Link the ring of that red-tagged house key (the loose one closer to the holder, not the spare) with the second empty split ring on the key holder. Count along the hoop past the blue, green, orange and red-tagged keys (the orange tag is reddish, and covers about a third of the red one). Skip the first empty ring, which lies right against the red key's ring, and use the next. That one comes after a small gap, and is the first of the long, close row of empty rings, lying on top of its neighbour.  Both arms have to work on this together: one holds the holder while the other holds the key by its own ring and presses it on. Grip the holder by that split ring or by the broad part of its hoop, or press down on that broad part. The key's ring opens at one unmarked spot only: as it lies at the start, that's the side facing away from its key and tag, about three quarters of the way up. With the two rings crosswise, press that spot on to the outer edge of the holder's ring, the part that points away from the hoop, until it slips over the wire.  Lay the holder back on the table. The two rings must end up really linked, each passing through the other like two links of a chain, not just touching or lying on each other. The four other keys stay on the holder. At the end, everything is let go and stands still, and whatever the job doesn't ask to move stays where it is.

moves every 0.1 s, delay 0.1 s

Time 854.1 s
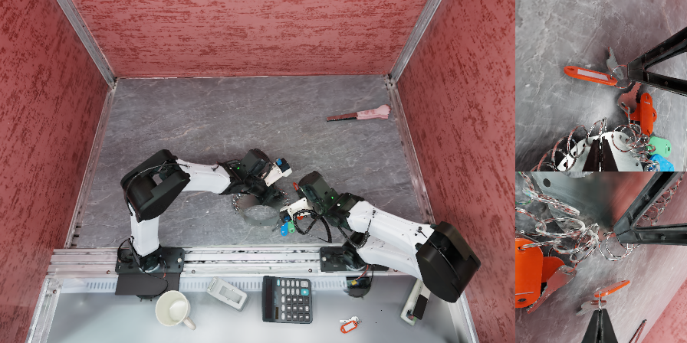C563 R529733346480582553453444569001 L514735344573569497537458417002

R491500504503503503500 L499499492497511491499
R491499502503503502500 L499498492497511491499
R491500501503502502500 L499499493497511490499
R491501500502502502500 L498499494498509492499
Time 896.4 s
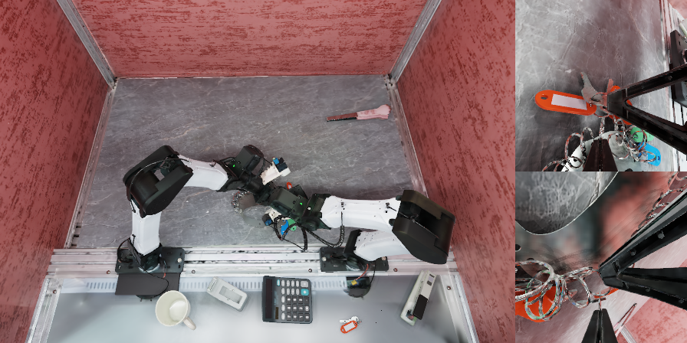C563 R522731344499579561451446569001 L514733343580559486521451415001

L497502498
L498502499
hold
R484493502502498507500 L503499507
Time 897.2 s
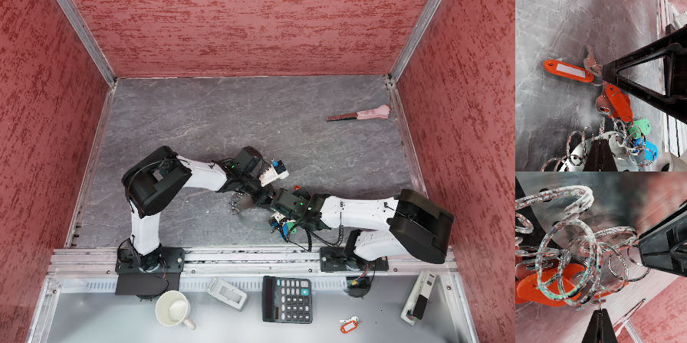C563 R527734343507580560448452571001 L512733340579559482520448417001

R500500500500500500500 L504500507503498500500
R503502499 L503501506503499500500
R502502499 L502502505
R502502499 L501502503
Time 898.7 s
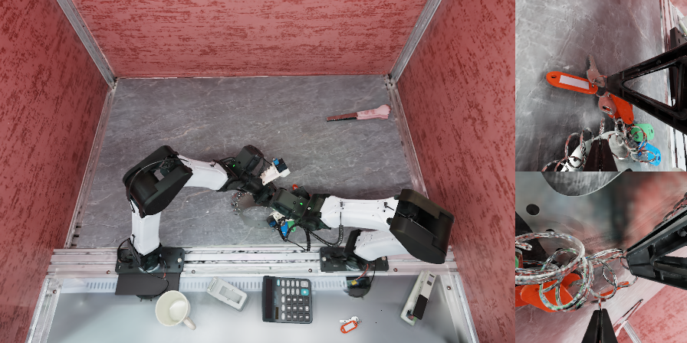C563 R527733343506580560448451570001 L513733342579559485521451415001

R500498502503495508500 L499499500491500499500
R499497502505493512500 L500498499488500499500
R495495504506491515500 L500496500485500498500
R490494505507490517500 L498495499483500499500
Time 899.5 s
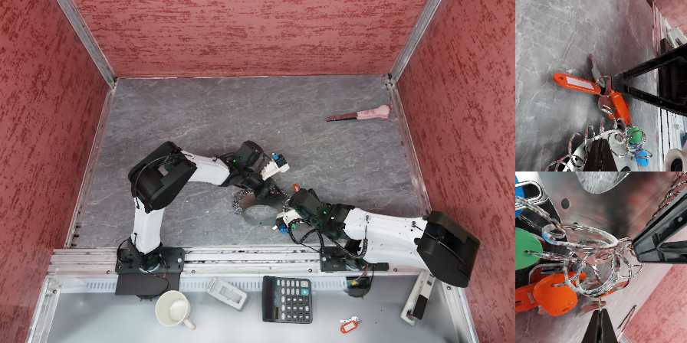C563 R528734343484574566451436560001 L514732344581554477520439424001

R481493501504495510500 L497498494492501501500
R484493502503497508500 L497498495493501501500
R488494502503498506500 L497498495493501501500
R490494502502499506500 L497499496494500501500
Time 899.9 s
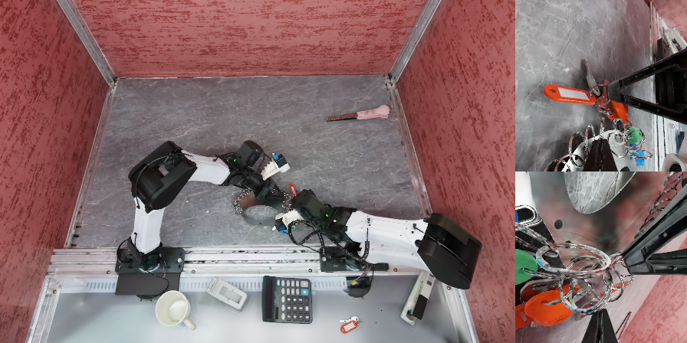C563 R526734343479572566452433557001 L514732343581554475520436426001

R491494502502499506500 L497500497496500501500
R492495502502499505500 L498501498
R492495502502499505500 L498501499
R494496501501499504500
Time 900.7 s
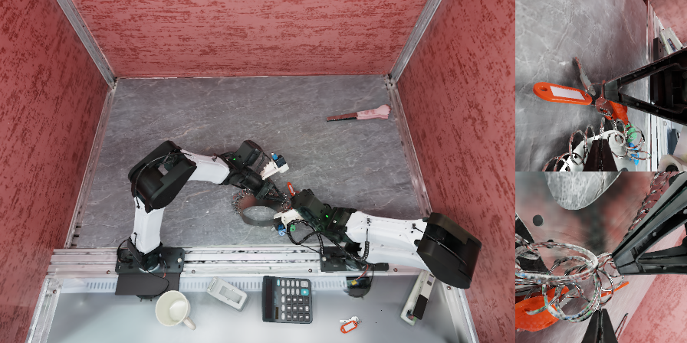C563 R525733344476570567454431556001 L513732343580553473520433428001

R497498500
R498498500
R498497500
R498498500
R498498501
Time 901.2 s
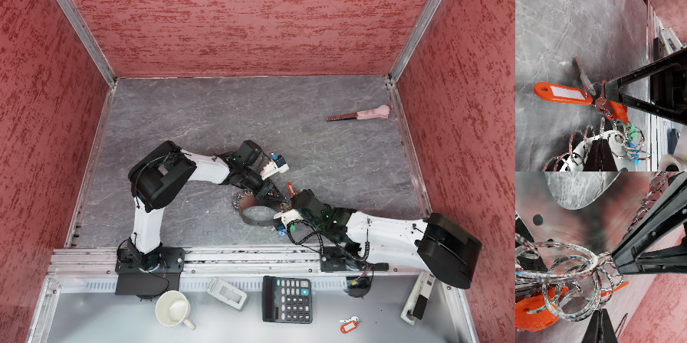C563 R525733344476570568454430555001 L513732343580553473520433429001

R498499500
R498499500
R498499500
R498499500
R498499500
R498499500
R498499501
hold
R499499501
R499498501
R499498501
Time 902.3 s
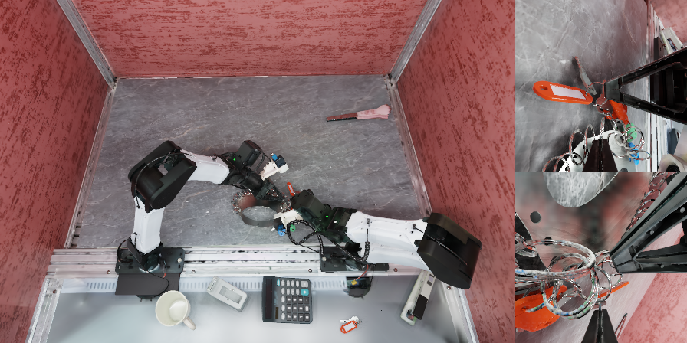C563 R525733344476570568454430555001 L513732342580553473520433428001

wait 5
R498498500501496499500
R496497500502493497500
R495496499503490496500
R493497498503487495500
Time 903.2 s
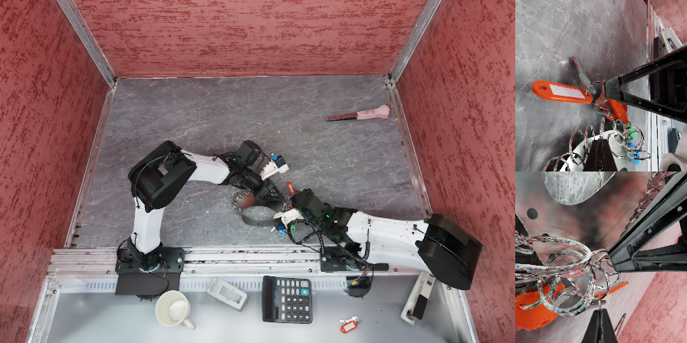C563 R525732344475569568452431553001 L513732342580553473520433428001

R493498498502489497500
R499502498501493496500
R502504498501497496500
R503504498500498496500
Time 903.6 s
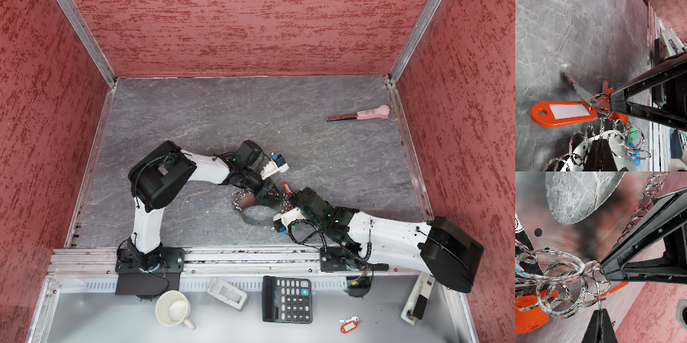C563 R522731344469568567448430548001 L513732343580553474520434427001

R503504498500499496500 L500500498
R503504498500499497500
R503504498500499497500
R503504499
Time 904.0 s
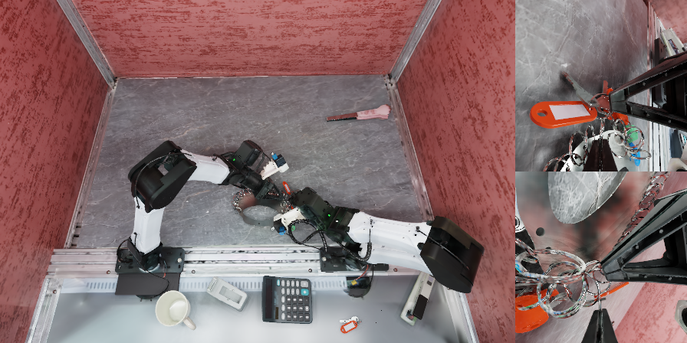C563 R522731344469568567447430547001 L513732343580553474520434427001

R503504499
R503504498
R503504499
R503504499
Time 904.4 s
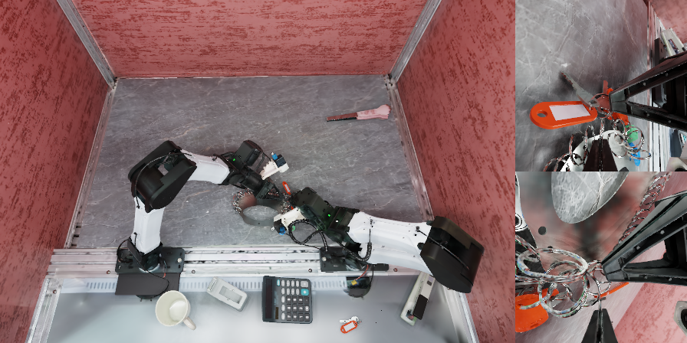C563 R522731344469568566446430547001 L513732343580554474520434428001

R503503499
R505503500
R506504501
R506504501
R505504501
R504504500
R504504500
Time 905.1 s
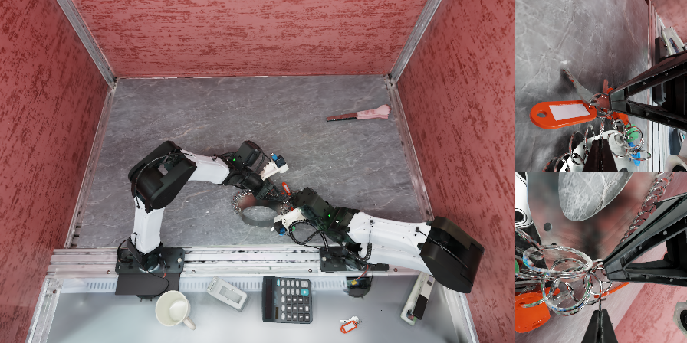C563 R522731344469568566445430546001 L513732343580554473521434428001

R504504500
R505504501
R505504501
R505503501
R505503500
R505503500
R504503500
R504503500
R503503499
R503503499
R503503499
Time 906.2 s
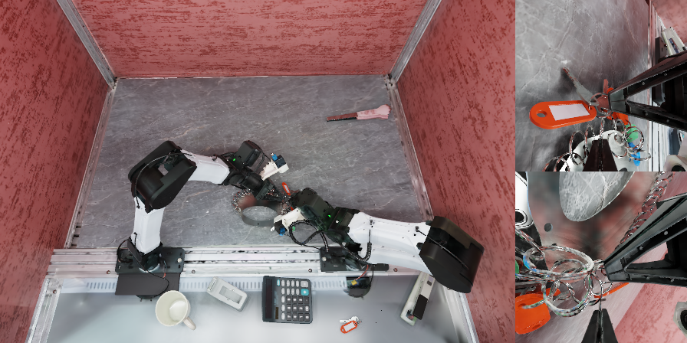C563 R522732344469568566445430546001 L513732343580554473521434428001

R503503499
R503503499
R503503499
R503503499
R503503499
R503503499
R503503499
R503503500
R503504501
R502503500
R501503499
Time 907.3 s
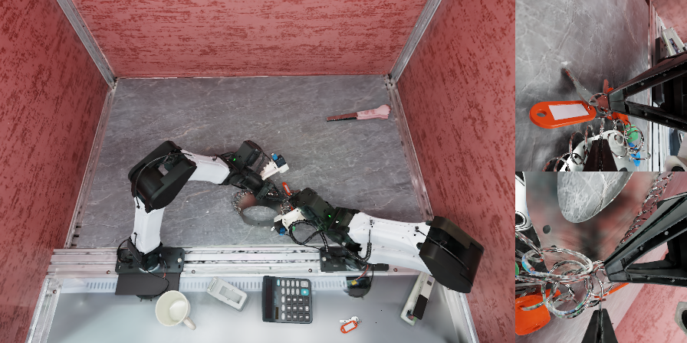C563 R522732344469568566446430546001 L513732343580554474521434428001

R499502499
R498502498
R498502498
R497502497
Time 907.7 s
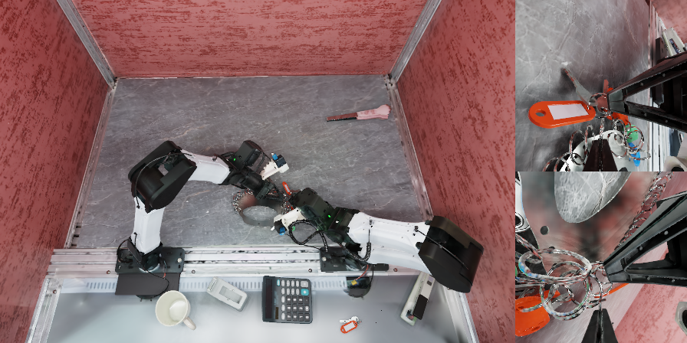C563 R522732344469568567446430546001 L513732343580554474521434428001

R496503496
R495503495
R494503495
R493502494
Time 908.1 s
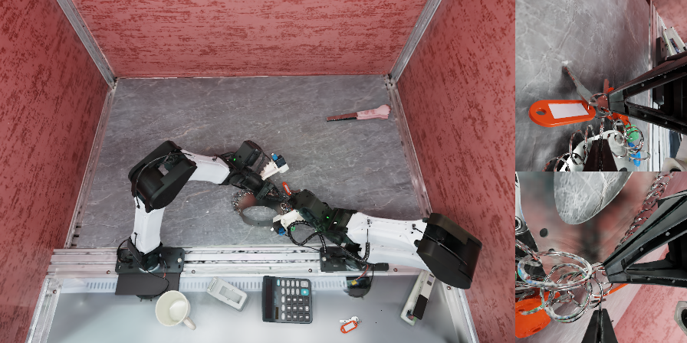C563 R522732344471567568446429546001 L513732343580554473521434428001

R492502494
R492502494498498500500
R491502493498497500500
R490502493497497500500
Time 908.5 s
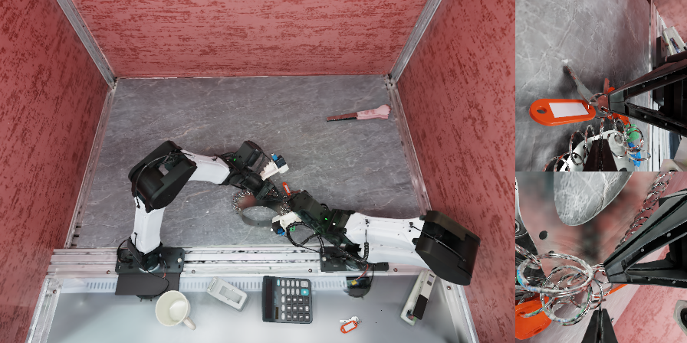C563 R522732344472566570447429546001 L513733342579554473521434428001

R490502493497497501500 L501498501
R490502494497496501500 L501498501
R491501494496496501500 L501497501
R491501494496495501500 L501497501
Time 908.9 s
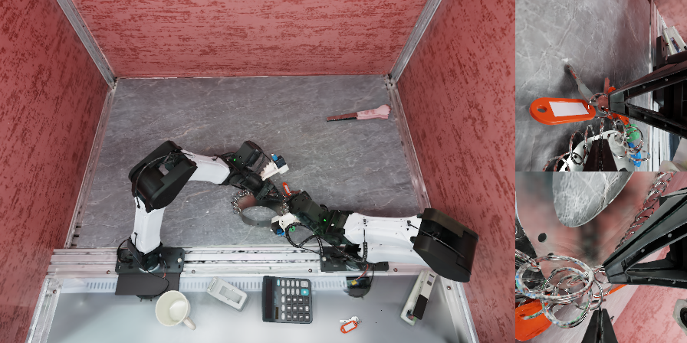C563 R522733343473566570447429546001 L513733342579555473522433429001

R491502493496495501500 L501498501
R491501493496495501500 L501498501
R491501494496495501500 L501497501
R491501494496495501500 L501498501
R491501494497495501500 L501498501
R491501494497496502500 L501498501
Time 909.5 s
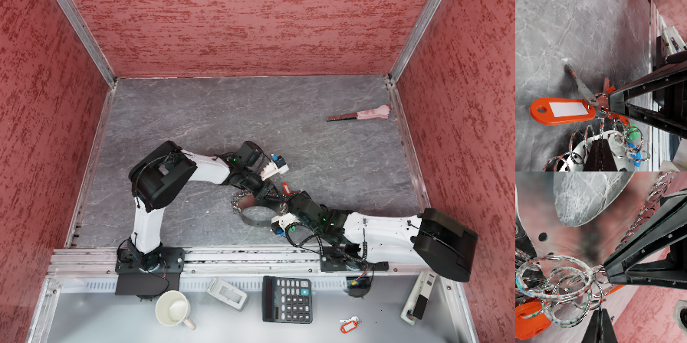C563 R522733343474567569446430547001 L513733342579555473521433429001

R492501495498496502500 L501497502
R493500496498497502500 L502497502
R494500497499497502500 L502496503
R495500498499498502500 L503496503502500498500
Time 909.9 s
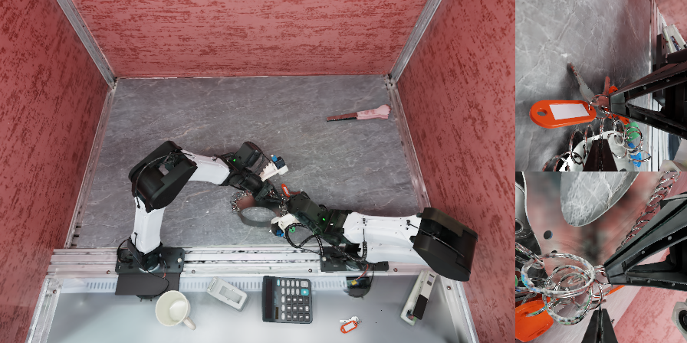C563 R521733342473568568445431547001 L512733342579555472522433429001

R495499498 L503496503502500498500
R496499499 L503496503502500498500
R498499500 L502496503
R498499500 L502496503
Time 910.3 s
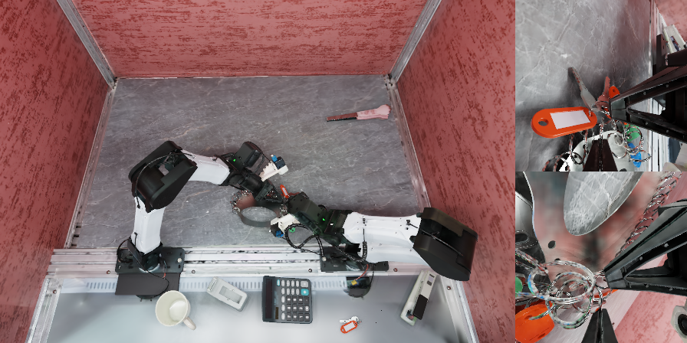C563 R520733342471568567445431547001 L512733342579555472522433429001

R498499500 L502496503
R498499500 L502497503
R498499500 L502497503
R498499500 L502497503
R498499500 L502497503
R498499500 L502497503
R498499500 L502497502
R498499500 L502497502
R497499500 L502497502
R496499499 L502497502
R496499498 L502497502
R495500498 L502497502
R495500498 L502497502
R495500498 L502497502
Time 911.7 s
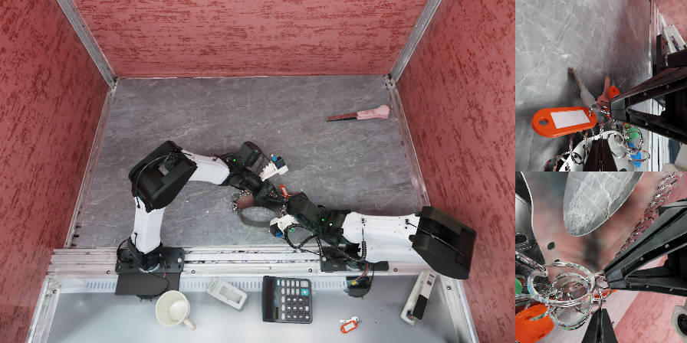C563 R520733342472568568445431547001 L512733342579555472522433429001

R495500497 L502497502
R495500497 L502497502
R495500498 L502497502
R495500498 L502497502
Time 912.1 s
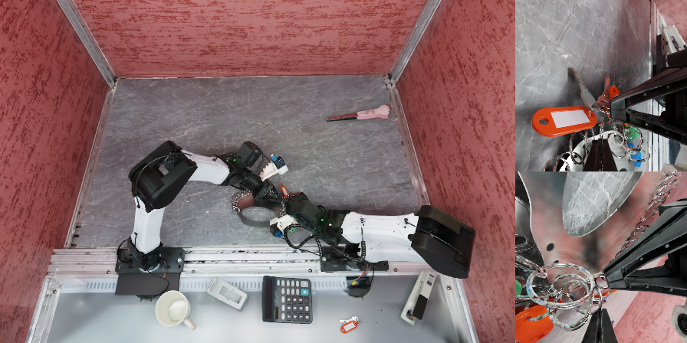C563 R520733342473568568445431547001 L512733342579555472522433429001

R495500497 L502497502
R495500497 L502497502
R495500498 L502497502
R495500498 L502497502
R495500498 L502497502
R495500498 L502497502
R495500497 L502497502
R497500499 L502497502
R499499500 L502497502
R501499500 L502497502
R503500501 L502497502
R505502502 L502498501
R506503502
R506504500
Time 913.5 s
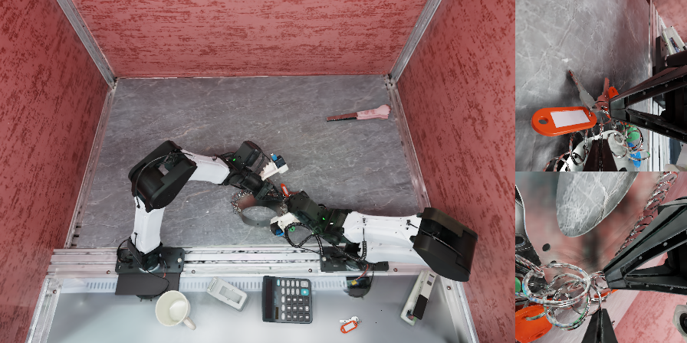C563 R521732343472568567446430548001 L513733343580554473521434428001

R505504499
R505505499 L500501498
R504505498 L499501498
R504505498 L499501498
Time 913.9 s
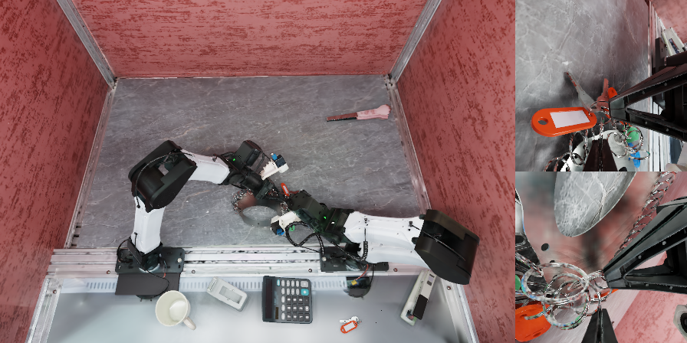C563 R521732343471568567446430547001 L513732343580554474521434428001

R504505498 L499501498
R504505498 L499501498
R504505498 L499501498
R504505499 L499501498
R504505499 L499501498
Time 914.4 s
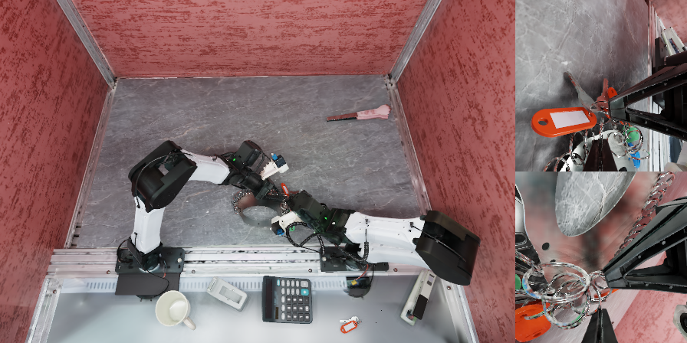C563 R521732343470568567446430547001 L513732343580554473520434428001

R504505499
R504505499
R504504499
R504504499
R504504499
R504505499
R504505499
R504504499
R504504499
R504504500
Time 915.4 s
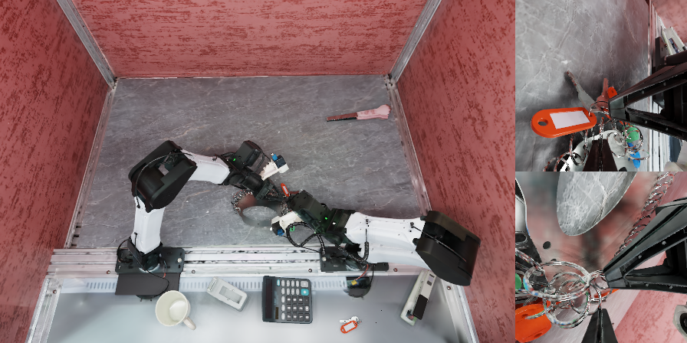C563 R521732343469568567446430547001 L513732343580554473521434428001

R504504500
R504503500
R503502500
R503502500
R504502500
R503502500
R503502500
R503502501
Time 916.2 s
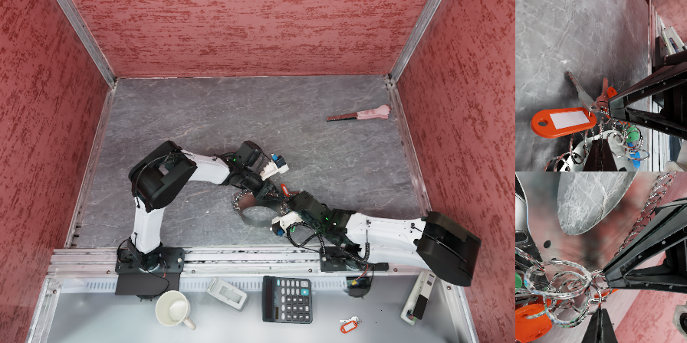C563 R521732343469567567447429546001 L513732342580554473521434428001

R503502501
R503502501
R503502501
R503502500
R503501500
R503501500
R503501500
R503501500500501499514
R503501500500501499510
R502501501500501499506
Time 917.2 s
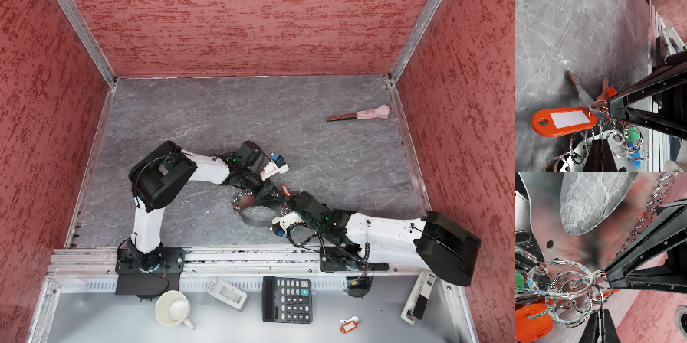C563 R522734342470569565445431547012 L513732343580553474520434427001

R499495504 L498504498
R499494505503502501500 L498504498
R499494505503502501500 L498504498
R499494505503501501500 L498504498
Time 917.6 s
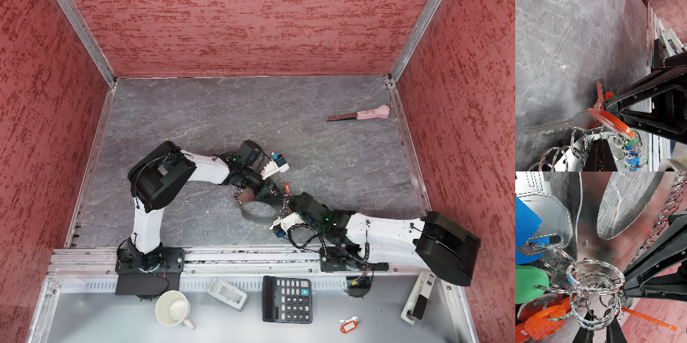C563 R522734342469570565445431547011 L513731343581553474520435427001

R499494505503501501500 L498504498
R500495504 L498504498
R499495504 L498504498
R499495504 L498504498
R499495504 L498504498
R499495504 L498504498
R499496503 L498504498
R498496502 L498504498
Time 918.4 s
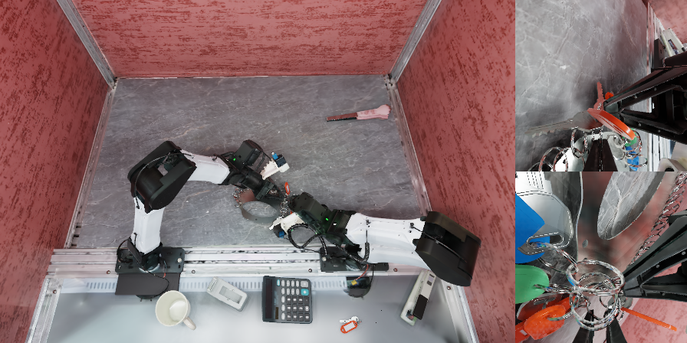C563 R522734342470569565444431547010 L513731343581553474520435427001

R498497502 L498504498
R499497502 L498504498
R499497502 L498504498
R499498501 L498504497
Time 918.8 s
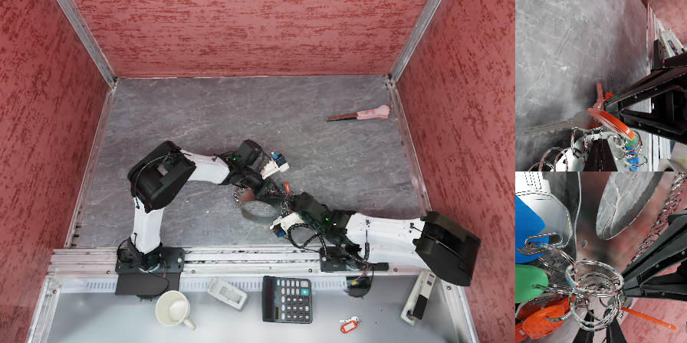C563 R522734342470569566445431547010 L513731343581553474520435427001

R499499501 L498504497
L498504497
L498504497
L498504497
L498504497
L498504497
L498504497
L498504497
L498504498
L498504498
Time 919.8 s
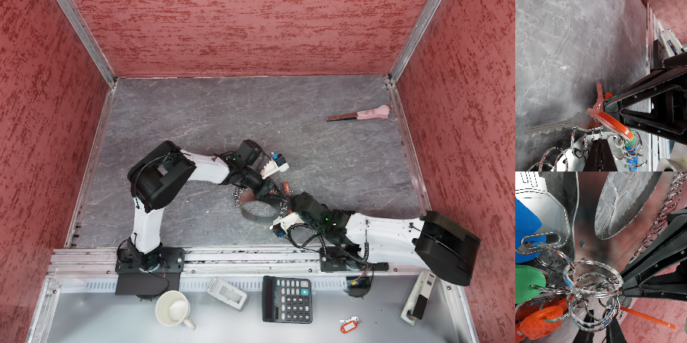C563 R521734342470569566445431546010 L513731343581553474520434427001

L499504499
L499503499
L499503499
R502497497 L499503500
R504493494 L499503500
R507489491 L499503501
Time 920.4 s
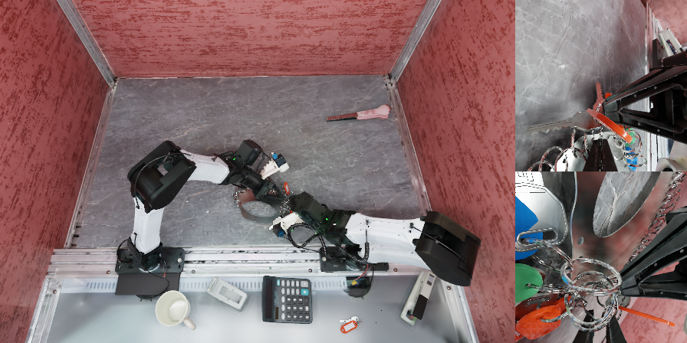C563 R522733342469568566445430546010 L513731343581552473519433428001

R510487490 L499504502
R511486490498502497500 L499504502
R511484491498502497500 L499504502
R507486495499502498500 L499504502
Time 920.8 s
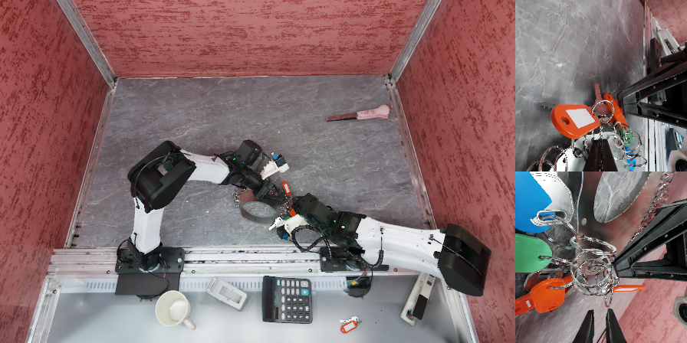C563 R524729339468568566445430545010 L513731342581552472519433428001

R506491497 L499504502
R504495499 L499503502
R501495500 L499503502
R498492501 L500503502
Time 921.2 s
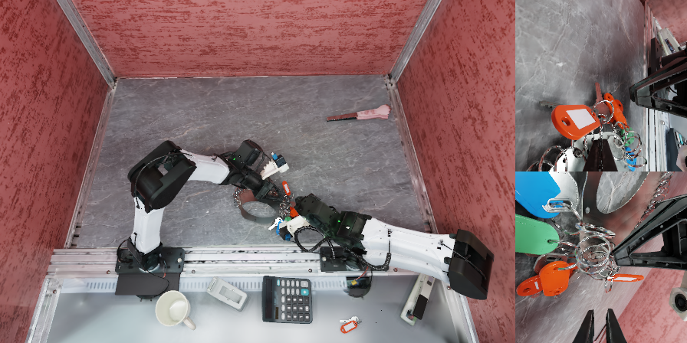C563 R526728338470569566444431546010 L513731342580553472519433428001

R497491501 L500502501
R497492501 L500502501
R498495501
R500498501
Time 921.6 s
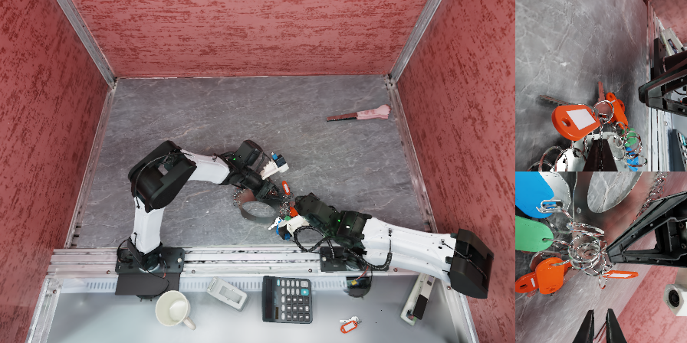C563 R525726338470568567445431546010 L513732343580553473520434428001

hold
hold
hold
R503494501 L500501500505499501500
R506489501 L500503499510499503500
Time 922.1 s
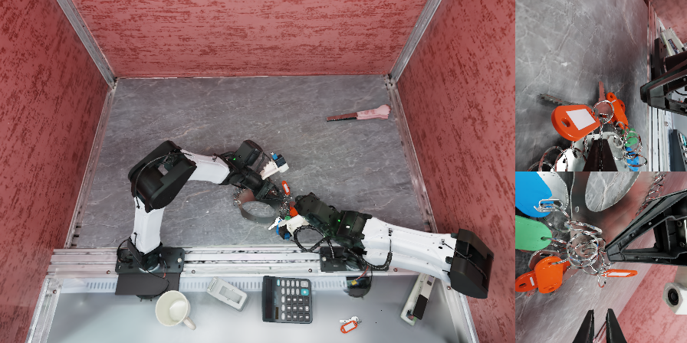C563 R525726338470568567445431546010 L513732343580554474521434428001

R511484501499500500509 L500504499514498504500
R514482500499499499509 L502500500517499504500
R511491498498498497505 L502494503515499501500
R510496495497496496506 L502492506514498500500
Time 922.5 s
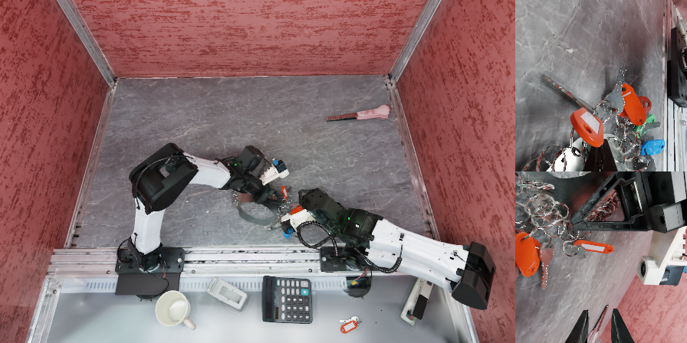C563 R528718340469565570450426546019 L513736341576561480525442422001

R510499495496496495506 L501493506513498500500
R510494497497496497500 L501494505512498501500
R506494497498496497500 L501495505511498501500
R504497496498495497506 L500496505509499501500
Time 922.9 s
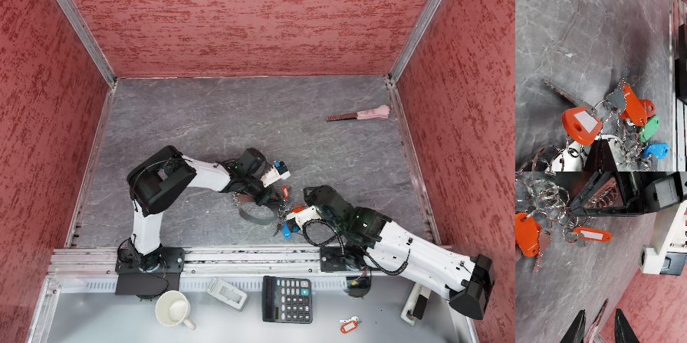C563 R532715340471566569449428547024 L513736341576563485526449418001

R503498496498495497506 L499497505508499501500
R503497497498496498500 L498497504508499501500
R503495497499496499500 L498498504507498501500
R503495497499496499500 L498499504507498502500
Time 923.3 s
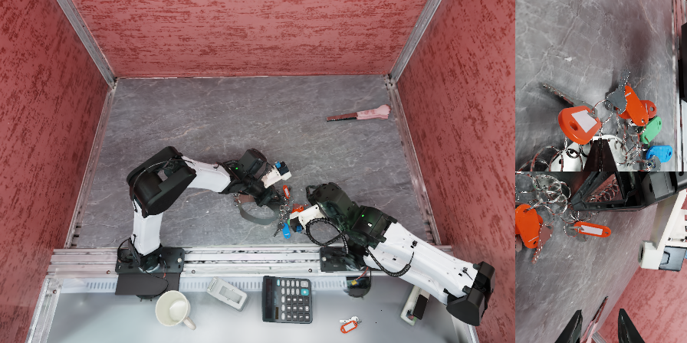C563 R533714340471567568447429547029 L514736341576563487526452416001

R502497498499497499500 L498499504506498502500
R500499498499497499500 L497499503506498502500
R498501497499496499500 L496499503505498502500
R498502498499497499500 L496499503504498502500
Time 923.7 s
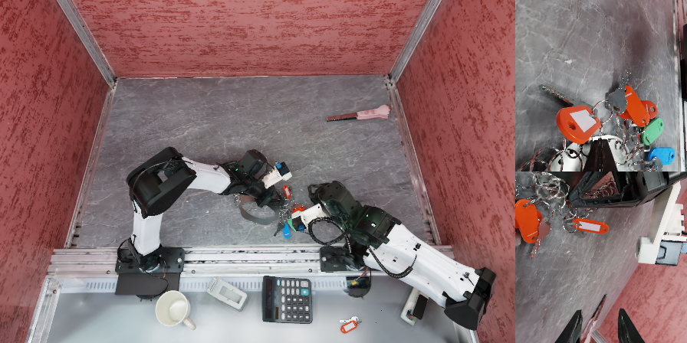C563 R534713340471568568447430547029 L514736341577563488526453415001

R498501498499497499500 L496499503504498502500
R498501499 L496499503503499502500
R498501499 L497500502
R498501499 L498500500
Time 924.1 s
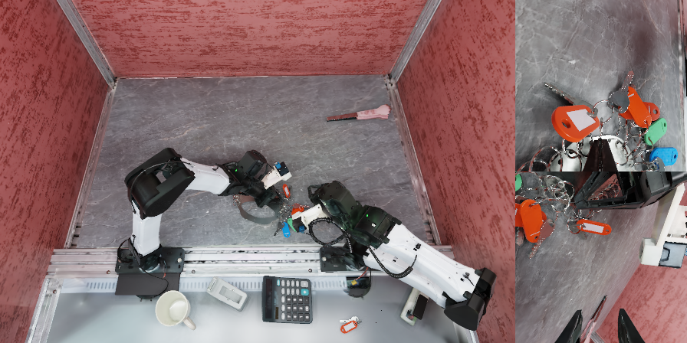C563 R534713339470568567446430547029 L514736342576565492527457414001

hold
hold
hold
hold
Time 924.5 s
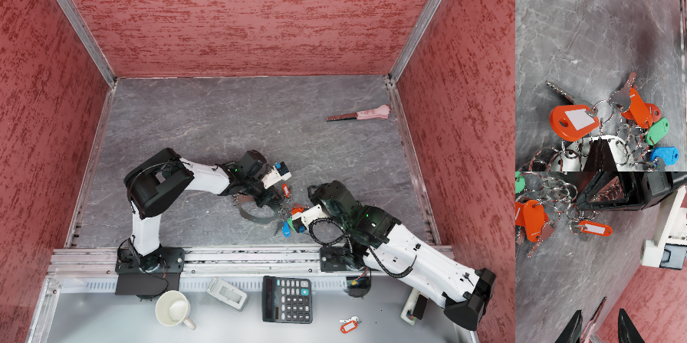C563 R534713339470568566445430547029 L513736342575565492528458414001

hold
hold
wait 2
L500500499499500500514
L500500499499500500512
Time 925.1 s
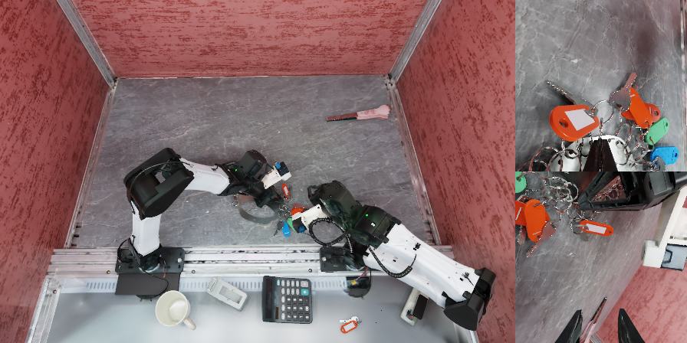C563 R534713339470569566445431547029 L513736342575565492528457414004

L500499499499500500508
L502498501
L502498501
L502498501
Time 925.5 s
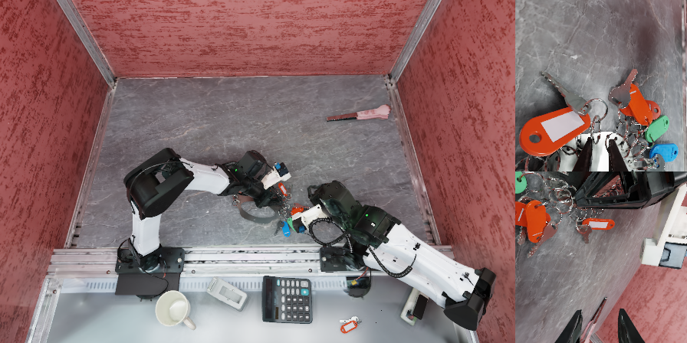C563 R534713339470569566445431547029 L513737341575566491528457414012

L495493501
L489488502
L481481501
L477474502
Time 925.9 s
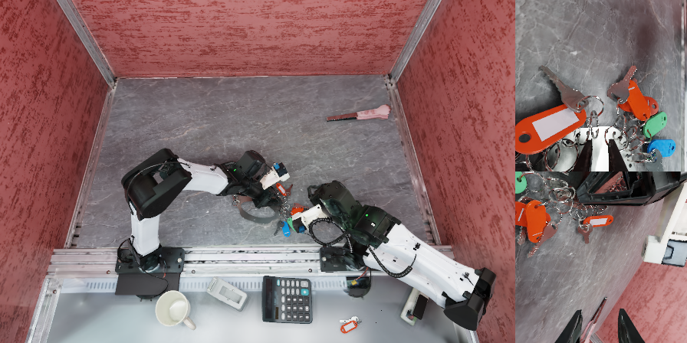C563 R534713339470569566445431547029 L510735341574567492529457415012

L476469500501501498507
L476469497501502498507
L476470494500503499510
L476472493499503500506
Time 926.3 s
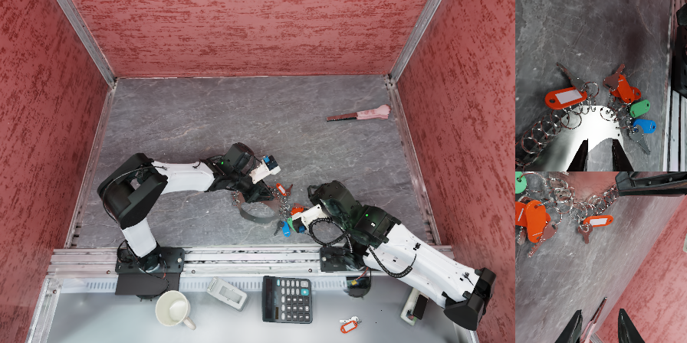C563 R534713339470569566445431547029 L503724342576565494529458414022

L476474493498503500508
L477475492498502500506
L484484494
L492492495
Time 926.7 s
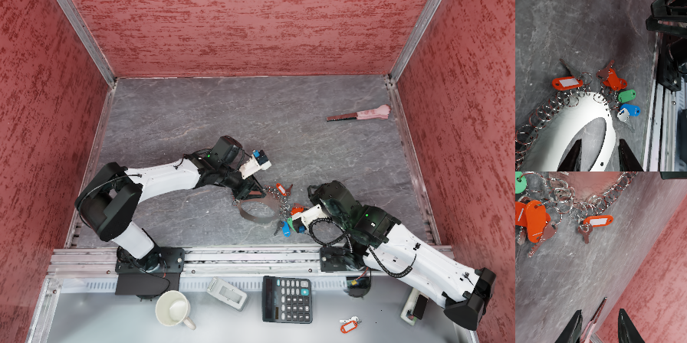C563 R534713339470569566445431547029 L496715341576565494529458414030

L497499496498503500500
hold
hold
L501498502
